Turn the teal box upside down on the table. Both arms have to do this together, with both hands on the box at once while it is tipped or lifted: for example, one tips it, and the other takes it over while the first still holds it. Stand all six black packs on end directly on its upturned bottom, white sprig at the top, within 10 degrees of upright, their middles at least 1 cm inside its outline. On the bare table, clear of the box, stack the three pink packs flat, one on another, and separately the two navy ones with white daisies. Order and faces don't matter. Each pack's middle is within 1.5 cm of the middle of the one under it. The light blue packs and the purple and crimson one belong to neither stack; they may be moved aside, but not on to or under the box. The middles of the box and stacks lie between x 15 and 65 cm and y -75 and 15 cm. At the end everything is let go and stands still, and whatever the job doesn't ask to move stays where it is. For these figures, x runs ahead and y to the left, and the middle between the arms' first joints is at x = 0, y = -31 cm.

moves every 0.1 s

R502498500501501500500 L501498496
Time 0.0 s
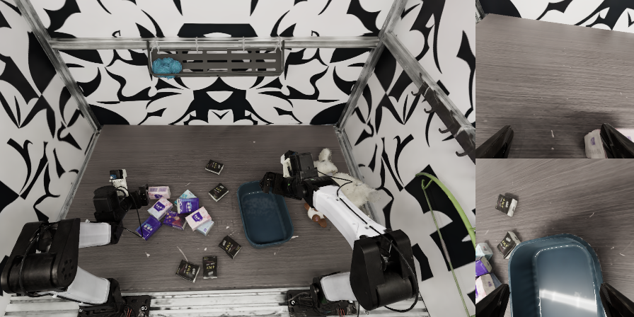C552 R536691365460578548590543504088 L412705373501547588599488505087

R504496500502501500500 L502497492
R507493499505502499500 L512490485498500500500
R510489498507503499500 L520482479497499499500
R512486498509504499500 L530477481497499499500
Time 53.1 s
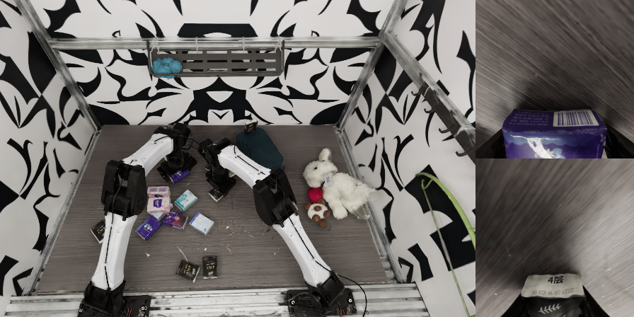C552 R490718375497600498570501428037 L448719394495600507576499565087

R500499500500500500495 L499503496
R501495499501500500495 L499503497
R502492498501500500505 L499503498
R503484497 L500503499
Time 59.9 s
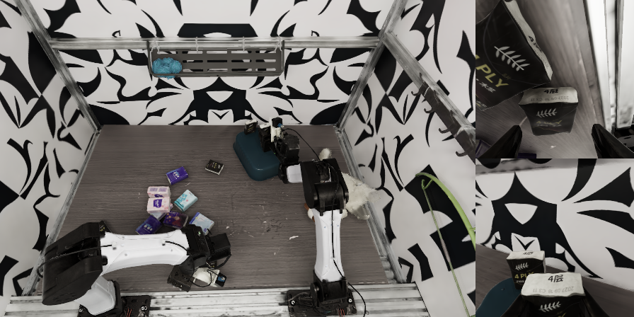C552 R534688434459505591591500541037 L465713300476597505465496406070

L512491502502501491500
L508495501501501494500
L504499500
L502500499
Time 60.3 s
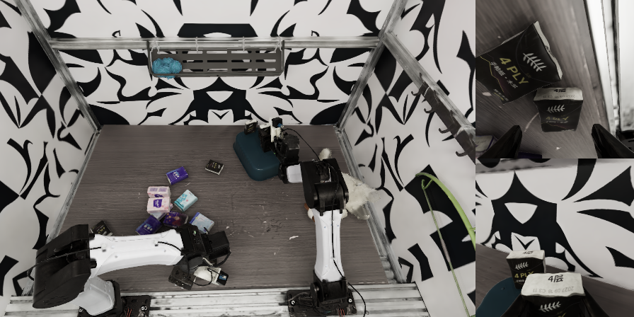C552 R534688434459505591591501541037 L468711301483598508464501407070

hold
hold
hold
L502506500
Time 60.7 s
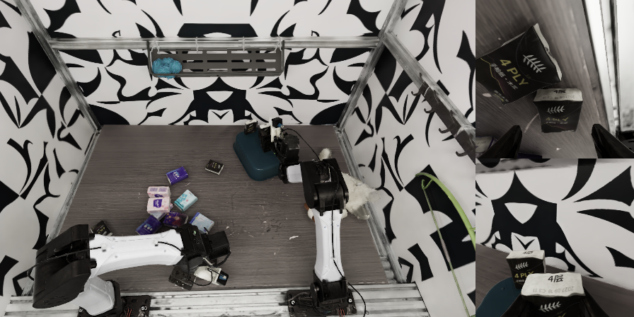C552 R534688434459505591591501541037 L468711301484598507464501407070

L504512500
L503517500500499501500
L502521499
L499520498
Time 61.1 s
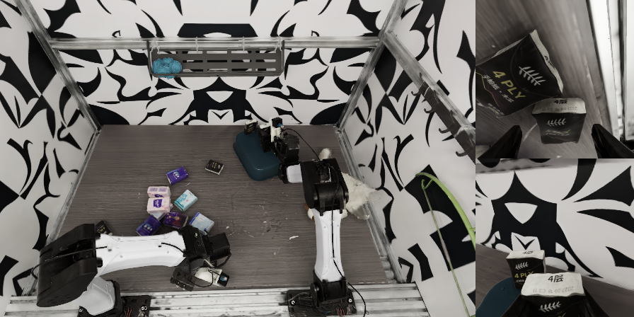C552 R534688434459505591591501541037 L468714301484598507463501407070

L497516498
L498510499500498500495
L498508500500498500495
R500502503500501501500 L499506500500498500493
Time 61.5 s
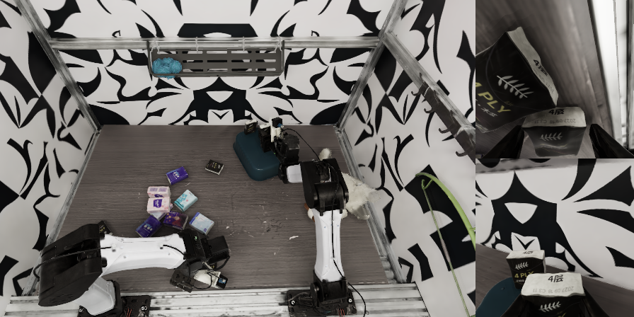C552 R534688434459506591591501541037 L467717300484598507463501407065

R500505506500501503500 L499504500
R499509506500501503500 L500503500500499501494
R499508505 L500502500
R499499505503501502525 L499502500500499501490
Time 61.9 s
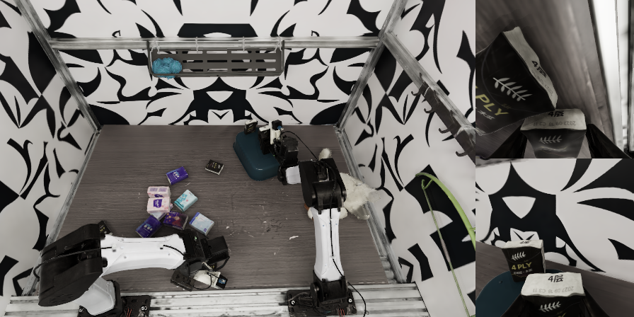C552 R534693434459507591591503541042 L467718300484598507463501407056

R501497504502501501525 L499502500500498501490
R501496504502501501516 L499502500500498501490
R501491504503501501500 L500502500500499501490
R501490504503501500500 L499502500500499501490
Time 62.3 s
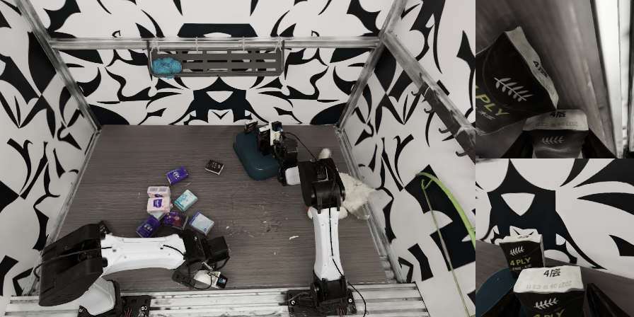C552 R534694434459507591591504540062 L467718300484598507464501407041

R501490504503501500500 L499502500500500501490
R501490504503501500500 L500501500500500501490
R500492503 L500501500500500501490
R500495502 L500500500500500500495
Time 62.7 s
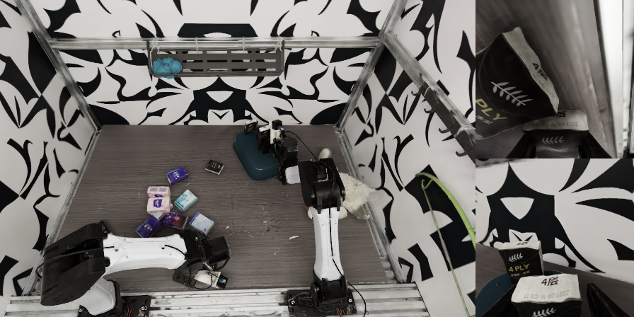C552 R534692435460506592592504540062 L467718300484598507465501406037

R500497501 L499499501500500500495
R500497499 L498495500500500500495
R501496497 L496490499500500500505
R502495493 L494481498
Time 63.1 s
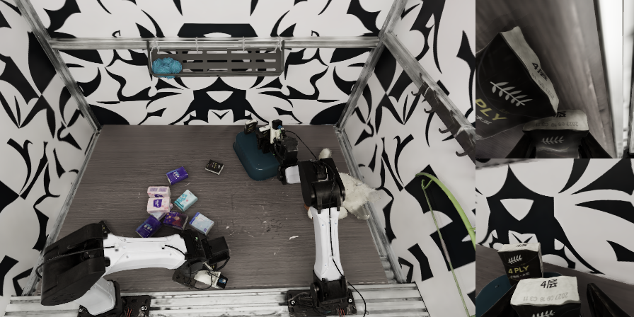C552 R534692435460505592592503540062 L467718300483598507465500406037

R503493489 L492473497
R505490483 L495466498501499498500
R507482479500500500500 L498463500501499497500
R507473477 L504462510502497496500
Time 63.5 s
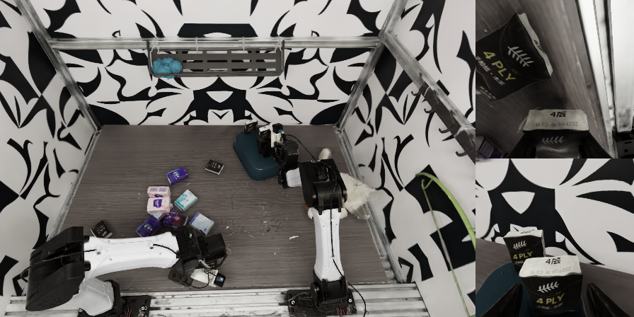C552 R535694431460508591592504539062 L466710300485599507465501406037

R509471477501500500500 L508461518502496494500
R507475484 L507470517502496495500
R506480485 L509474523503496494500
R505485485500500500500 L511476527503497493500
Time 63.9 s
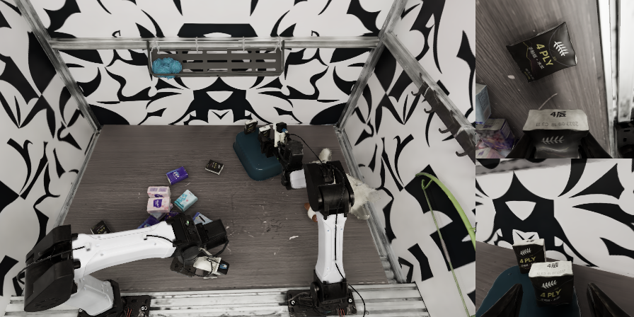C552 R537689427461507592592504538062 L469702306489599508471505404037

R505489481 L517475535504496491500
R505487484499500500500 L516479530504497492500
R505484485 L517484530503497493500
R506483485499500500500 L518486533503497492500
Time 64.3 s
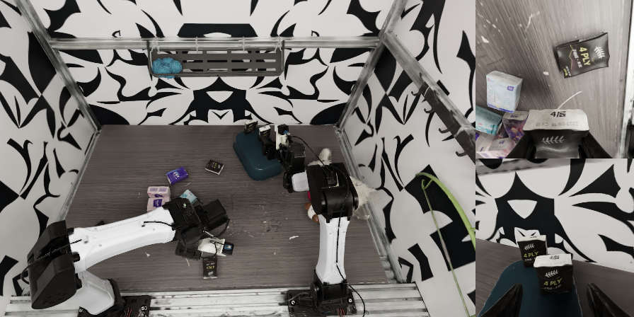C552 R538687423462508592592504538062 L473697315496599511478510403037

R506485483 L522484540504496490500
R505488485 L520485534504497491500
R505490485498500499500 L522485534505497489500
R505492484497500499500 L523485537505496488500
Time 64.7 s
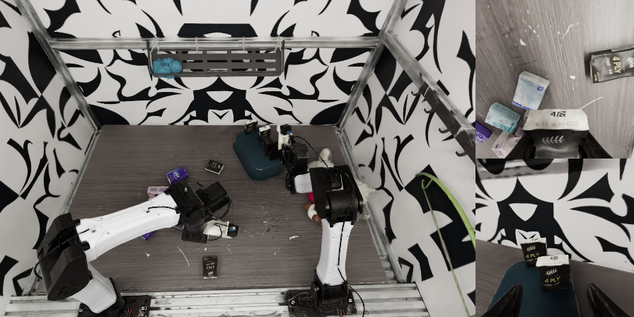C552 R540685420462509592593504537062 L477694325501599514485514402037

R505492482496500499500 L525484544506495487500
R505491484 L523486538506496488500
R505491484 L524486538506496487500
R506493484 L524486539506495487500
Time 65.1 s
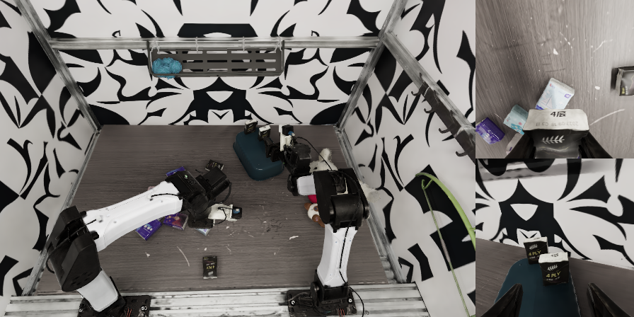C552 R541683417463510592593505537062 L482692336508598518493518402037

R506494482497500499500 L527484547507494485500
R505493485497500499500 L524485541507495486500
R504491485 L524485541508495486500
R504492484497500499500 L525485543508494485500
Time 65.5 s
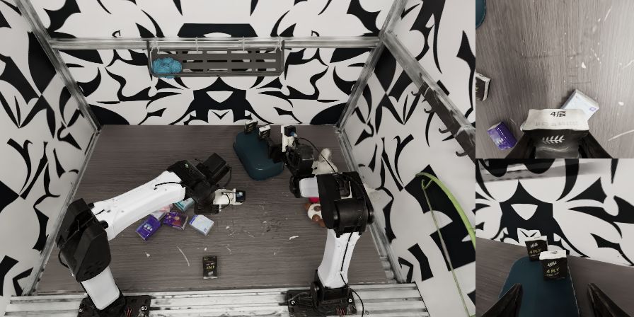C552 R542681414463511592593505536062 L487690347516596523501523403037

R505495482496500499500 L528484549508492483500
R504496484497500499500 L525484543508493485500
R505495484497500499500 L525483544508492484500
R505496483496500499500 L526482545509491483500
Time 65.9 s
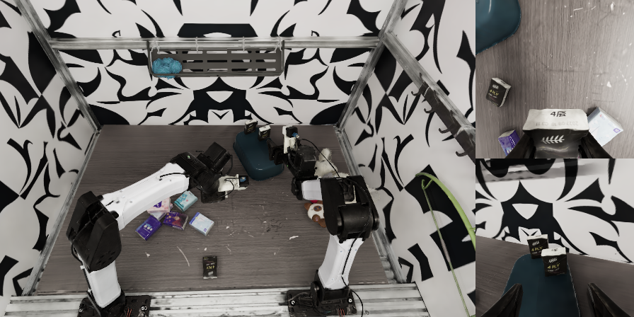C552 R543679411464513592593505536062 L491689357522593528510526404037

R506496482496500499500 L527482550509490481500
R506494481496500499500 L527482554510489480500
R506495480496500499500 L528481555511489479500
R505497481496500499500 L527480550511490480500
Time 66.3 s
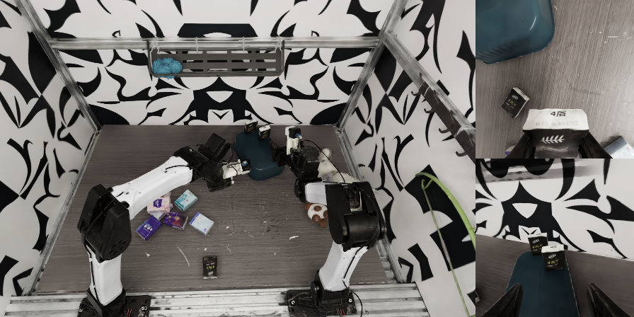C552 R545677407465515592594506535062 L496689371531588536525529408037

R505497481496500499500 L527478551512489479500
R505498480496500499500 L528477553512488478500
R505499482496500499500 L524477548512490480500
R505498481496500499500 L524476550513489479500
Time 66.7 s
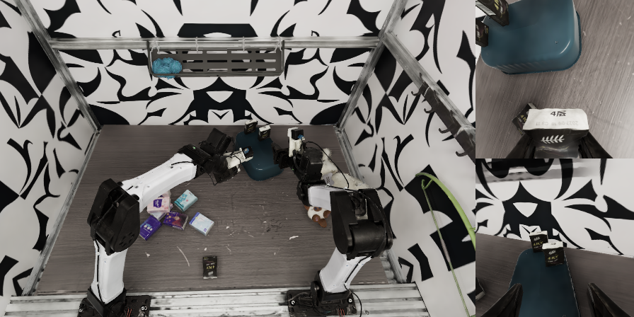C552 R546675403466517592594506534062 L501689382538581545539530413037

R505498480495500499500 L524475552513487477500
R504500482495499499500 L521475544512490480500
R505500481495499499500 L521474547513489479500
R505501480495500499500 L520473549514487478500
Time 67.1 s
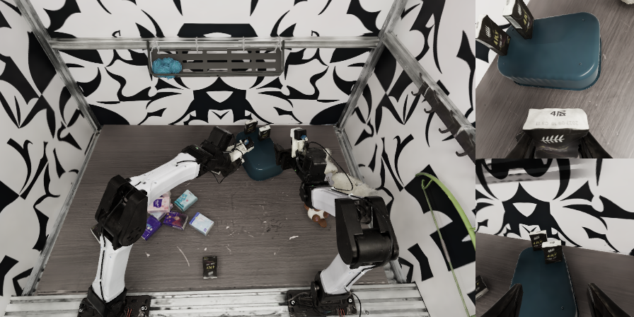C552 R548673400467518593594507533062 L505689391542574552551529419037

R505502477494500498500 L522472554516485475500
R504500477495500498500 L521473555516483474500
R505500478495500498500 L518472554517483474500
R506503478494500498500 L517469554518482473500
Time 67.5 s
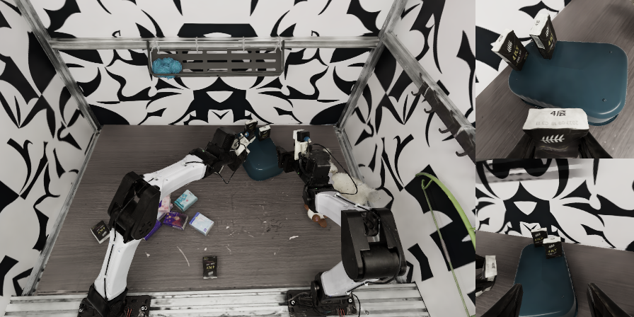C552 R549671395468521592595507531062 L511691403546561565567523430037

R506505478494500498500 L515467552518482473500
R506505477494500498500 L513467551518482473500
R505505477494499498500 L512468548518482473500
R505505478494499498500 L510469545518481473500
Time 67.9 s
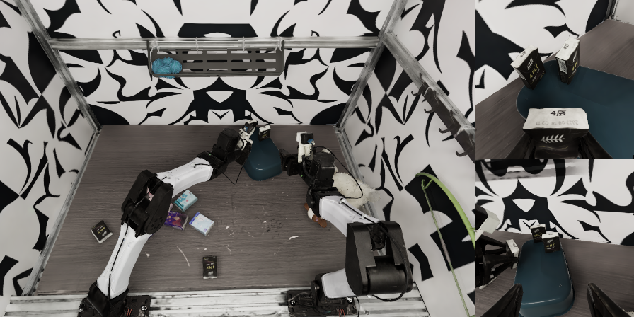C552 R552670391469524592595508530062 L515692415545546577581515444037

R504506479494499498500 L509471540518482474500
R503508479494499498500 L508471534517484475500
R501510482494499498500 L505470527516487479500
R501509484495499498500 L504471520514490482500
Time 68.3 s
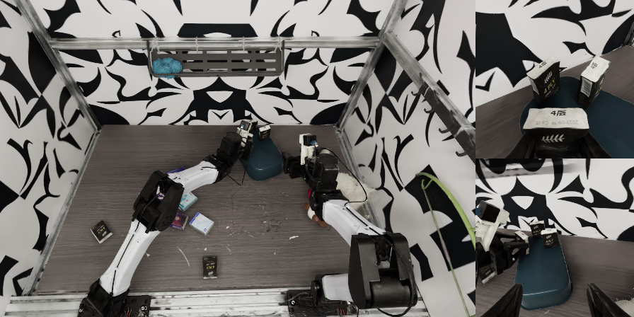C552 R553669387470526592596508529062 L516693424539533586590506457037

R501509485495499498500 L505473514513492486500
R502508485496499498500 L506476510512494488500
R502506487496499499500 L506479507510496490500
R501505489497499499500 L505481506509497492500
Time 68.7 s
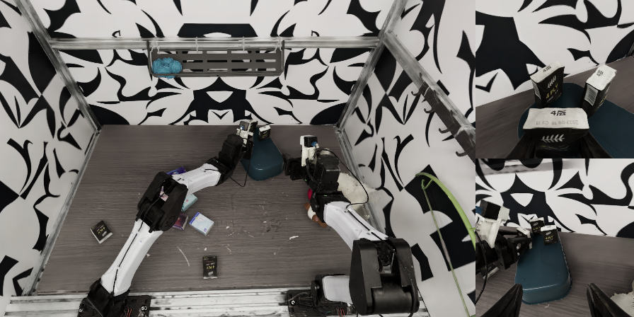C552 R553670386471528591596508528062 L517694425537528589592502461037

R500505490497498499500 L504483505509497493500
R500503491498498499500 L504485505508498494500
R500502491 L503485505508498494500
R499501491 L503485504507499495500
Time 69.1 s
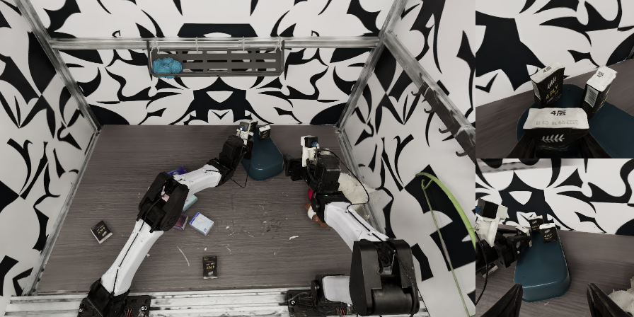C552 R554670385471530591596509527062 L517694426536525590593501462037

R498501492 L503484504507499495500
R498502492 L503484504507499495500
R498502492 L503485504507499495500
R498502492 L503484504507499495500
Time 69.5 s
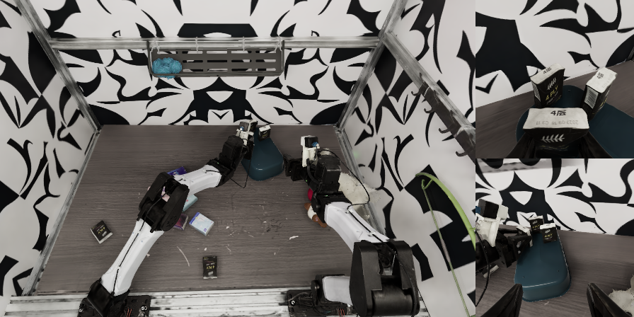C552 R554670385471530591596508528062 L517694426536524590593501462037

R498503493 L502485503506499496500
R498504495 L502486503505499497500
R499504497 L502487502504499497500
R500503499 L501490502503499498500
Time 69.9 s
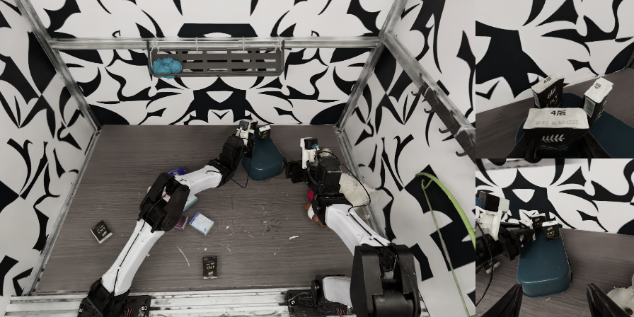C552 R554671383470531590595508529062 L518691427536519591593499463037

L500496501
hold
L499502500
L500503500
L500502500
L500502500
L500502500
hold
L500502500
L500502499
L500502499
L500504499
L500505499
L500509499499501500500
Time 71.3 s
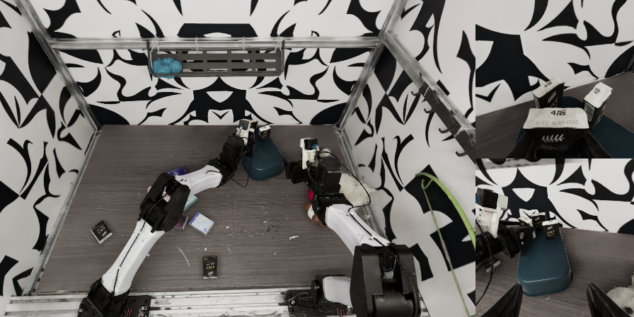C552 R554671383469531590595508529062 L518690427536517592593499464037

L500512499499501499500
L499515499
L499515499499501498500
L498511498499501498526
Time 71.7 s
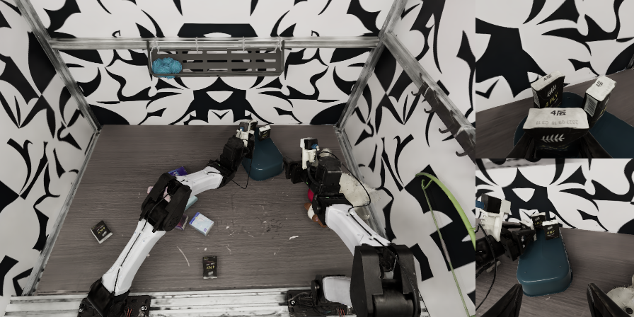C552 R554671383469531590595508529062 L518693427536518592593499464042

L498508498499501498526
L499506498500501499516
L499506498
L500506498
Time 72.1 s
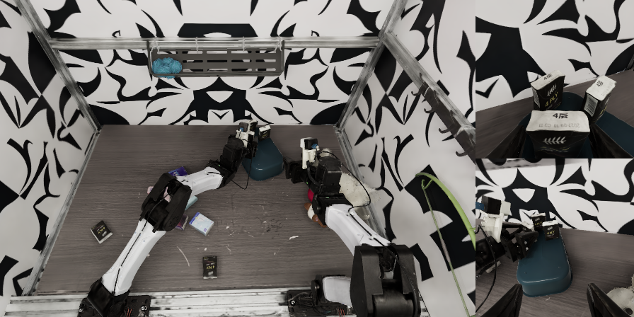C552 R554671383469531590595508530062 L518693427536517592593498464062

L499507498
R493502493500497498500 L498504495
R487503486500494495500 L498499493
R478506477501489491500 L495491488499501500500
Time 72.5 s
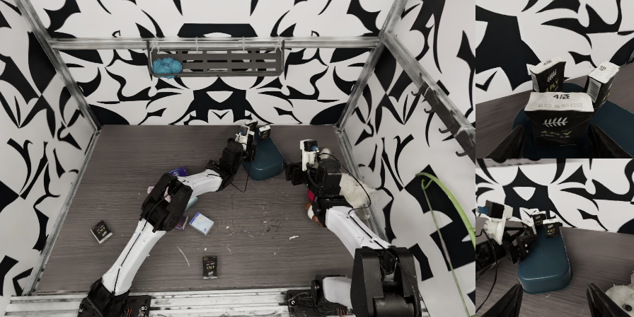C552 R553671381469531590595506531062 L517697425536519591593498463062

R470507470502485489500 L493476485500501500500
R470510472501485489500 L492473486
R469515471500483488500 L488468480500502502500
R469517470500482486500 L483463475500503503500
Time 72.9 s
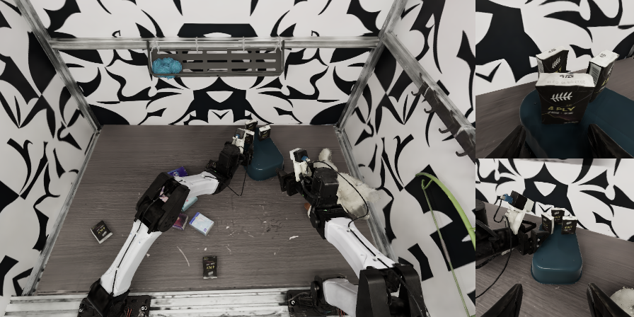C552 R545672373460531586590495544062 L513699420536525590593499463062

R474516474500484488500 L485460478501503503500
R474516474500484488500 L483455478503503503500
R475517474500483487500 L479459476502503505500
R475517474500484488500 L477469475501502506500
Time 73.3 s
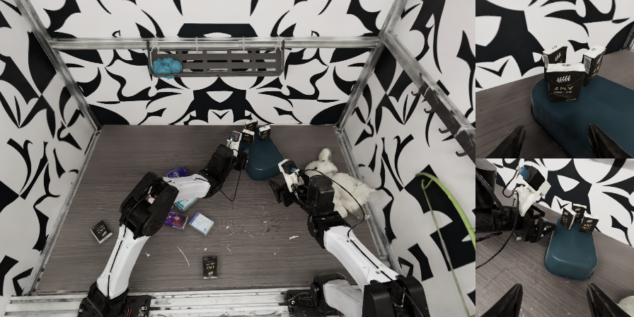C552 R538676365451534581581483556062 L508694411537529588592502460062

R475517473500483488500 L475471475500503506500
R475518473500482487500 L472474474499503507500
R477518475499483488500 L471477475499502507500
R477518474499483487500 L468478476499502508500
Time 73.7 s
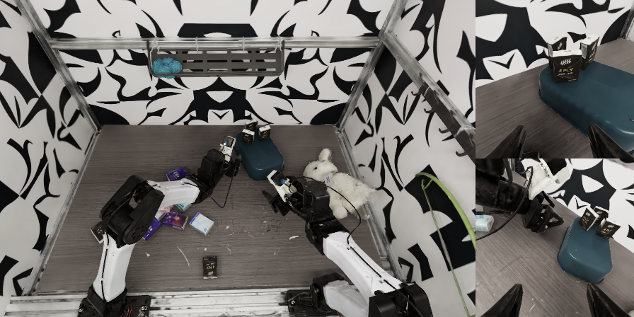C552 R533678359444537575571474566062 L502692403538533586591506458062

R477519472499482487500 L466480475498502509500
R479518473499483487500 L468483475497502509500
R479519473499483487500 L467485474497502509500
R479520473499482486500 L466487473496503509500
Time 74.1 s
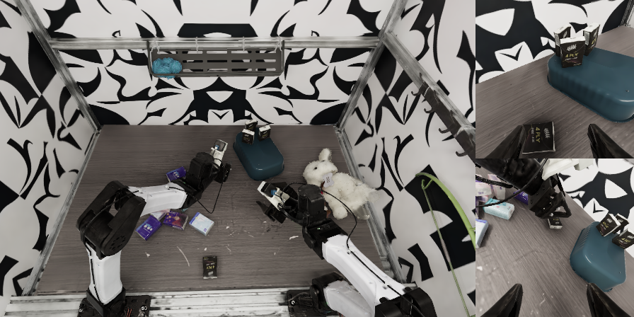C552 R526682352438542566555464575062 L491690393537540584589512456062

R481519475499483487500 L467491474496503509500
R482519474499483487500 L466491473495503509500
R481518473500482487500 L466492472495503510500
R482515475500483488500 L469494473495503509500
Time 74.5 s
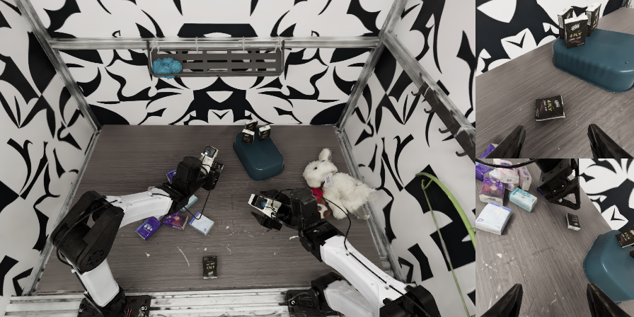C552 R521686346433549556537457582062 L482690385535548581587516453062

R482515475500482487500 L468495472495503509500
R482515475500482486500 L466498470494503510500
R484512479500484488500 L470499474494503509500
R483510479501483487500 L469499473493503509500
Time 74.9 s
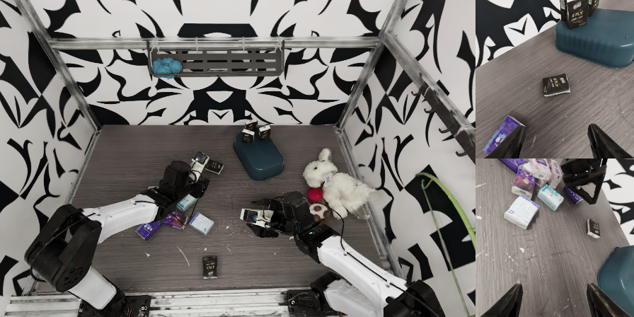C552 R515690339431556546518452586062 L473690377533554577585519450062

R483510479502482485500 L468500471492503510500
R486508483501485488500 L473501475493503509500
R487509483501485486500 L471502473492503509506
R487512481502483485500 L469504470491503510506
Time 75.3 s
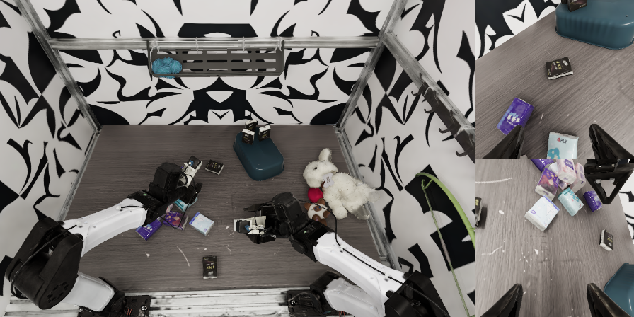C552 R510692334431562536498449586062 L466691371530562573582522447066

R483512476502479482500 L464507465489503511500
R483514475503478481500 L463506464489503511500
R485514476503478481505 L465507465488504510500
R487515476503478481505 L466510465487504510500
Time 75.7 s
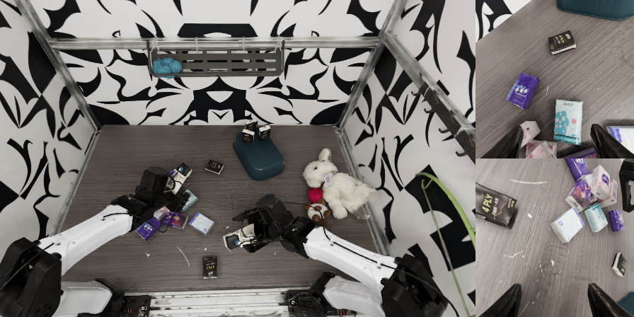C552 R504696327434571524472447580065 L456692362526570566580523444067

R488515477503478480500 L468511465486504509500
R489514477503478480500 L469511464486504509500
R490513477503478480500 L470511465486504508500
R492513477503478479500 L471511465486504508500
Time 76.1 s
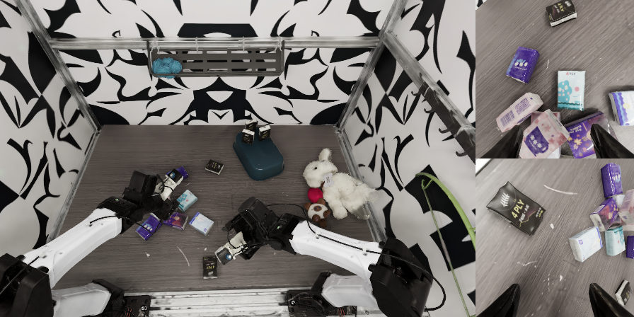C552 R498699320442581514446450568066 L448694355522579558577522441067

R493514477503478479500 L473512466486503507505
R495514477503478479500 L475512467485503507505
R497514478502478478500 L476512468485503506500
R498513478502477478500 L477511469485503505500
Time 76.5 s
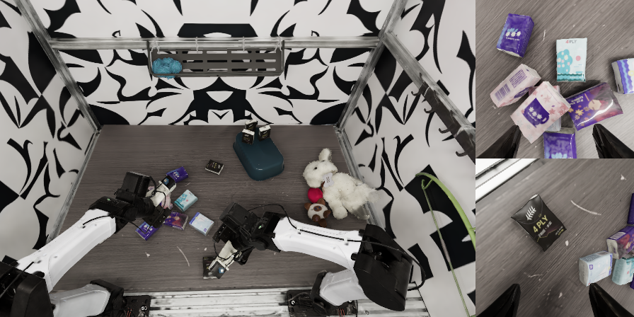C552 R493702315454589507425458551066 L441698348518587547576518438072

R498512479502477478500 L479509471486503503500
R500512478503477478500 L481508472487503503500
R502513479503477477500 L482508473487503502500
R503512479503476477500 L484509474487503501500
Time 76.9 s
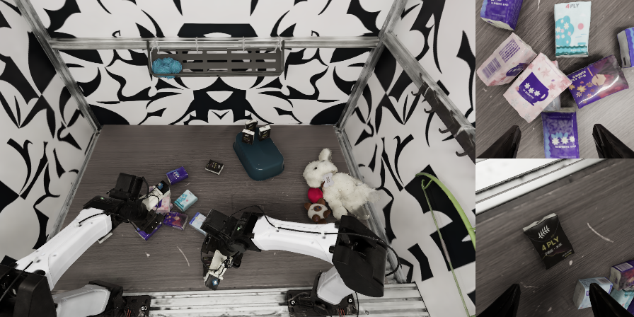C552 R488704310468595503410469531066 L435702343516592537576513436072

R504511481502476476500 L485511475486503501500
R506510481502476476500 L487513476485504500500
R507510481503477476500 L489513479486504500500
R509509482503478476500 L491510482488503499500
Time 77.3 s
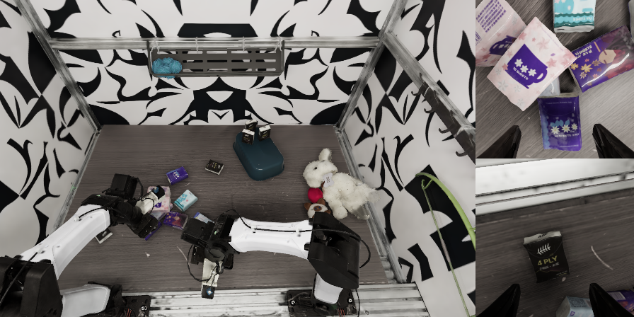C552 R483706306482598502402482508066 L430706339515595526575506434072

R513508485501483480500 L495504486491503499500
R513506490500488483500 L498501488493503499500
R513506492500491485500 L499499490495503499500
R509506492500492486500 L499498492496502499500
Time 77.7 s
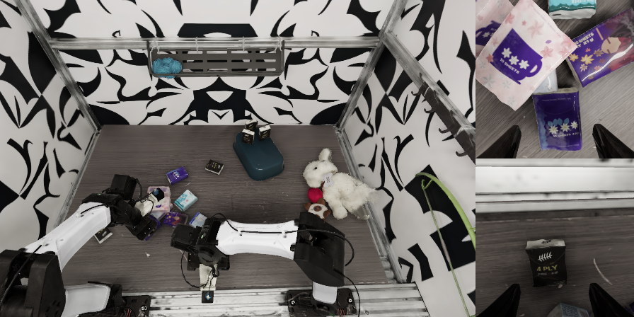C552 R482707304490599504400490497066 L430709338516596521574503433072

R509505491499494488500 L498497492496502499500
R511507492499495489500 L499499493497501499500
R512508493498497490500 L499501493497501499500
R511509493498497491500 L500501493
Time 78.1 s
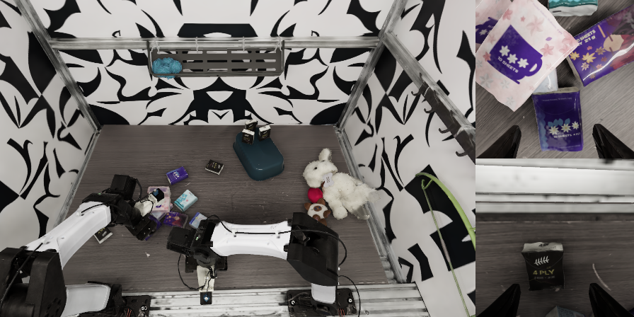C552 R481708304493600504400493495066 L429709338516597520574502433072

R511508492498497491500 L500501493
R510505493499497492500 L500500493
R510504493499497493500 L499500492
R510503493499497493500 L499500491497501499500
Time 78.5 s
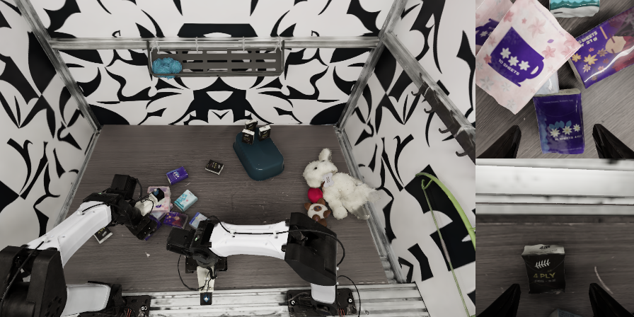C552 R481709304494600504400494495066 L429710338516597521574502433072

R510504493498497493500 L499499491497501499500
R511504493498497492500 L500499491
R511503494498498493500 L500499492
R509502495499499494500 L500499494
